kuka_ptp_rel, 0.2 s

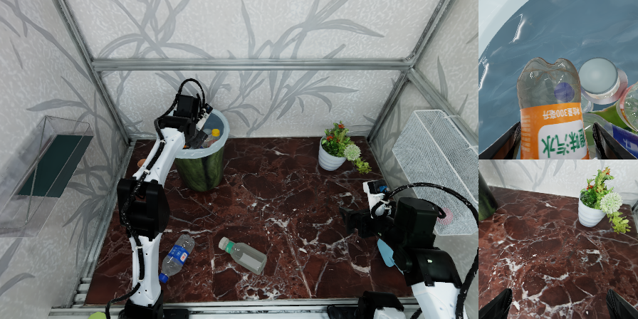R joints -5 36 41 -38 -15 -9, 247 -283 237, 82 18 -54, 21 -98 0, 90. L joints -10 125 122 -47 -12 29, 570 231 218, 66 9 -74, -41 -79 -46, 71. Camera -109 60 886, 64 -1 -77, -1 -100 0

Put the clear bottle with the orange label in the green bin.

R: GRIP(91.2)
L: PTP_REL {A1 0.07, A2 1.69, A3 7.88, A4 -6.21, A5 0.25, A6 0.02}
L: GRIP(72.2)
